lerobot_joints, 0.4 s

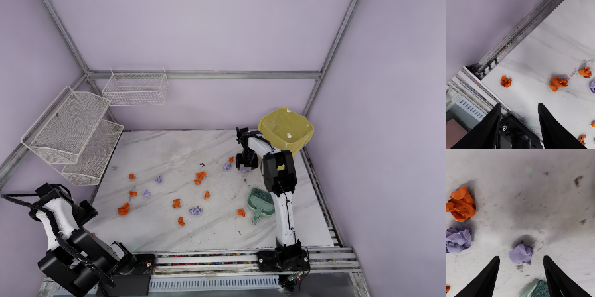R joints 13 132 107 -64 -1 13, 434 -195 34, 1 1 -100, -1 -100 -1, 64. L joints 50 66 50 -62 0 1, 141 470 120, 13 15 -98, 74 -67 0, 52. Camera -130 -48 897, 63 -3 -78, -3 -100 2
{"right_j1.pos": 13.3, "right_j2.pos": 132.0, "right_j3.pos": 106.6, "right_j4.pos": -64.4, "right_j5.pos": -1.0, "right_j6.pos": 13.4, "right_grip.pos": 69, "left_j1.pos": 49.7, "left_j2.pos": 66.3, "left_j3.pos": 49.7, "left_j4.pos": -62.0, "left_j5.pos": -0.5, "left_j6.pos": 0.8, "left_grip.pos": 55}

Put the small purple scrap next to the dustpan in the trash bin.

{"right_j1.pos": 13.3, "right_j2.pos": 133.6, "right_j3.pos": 105.5, "right_j4.pos": -62.1, "right_j5.pos": -1.1, "right_j6.pos": 13.9, "right_grip.pos": 63, "left_j1.pos": 49.7, "left_j2.pos": 66.3, "left_j3.pos": 49.7, "left_j4.pos": -62.0, "left_j5.pos": -0.5, "left_j6.pos": 0.8, "left_grip.pos": 56}
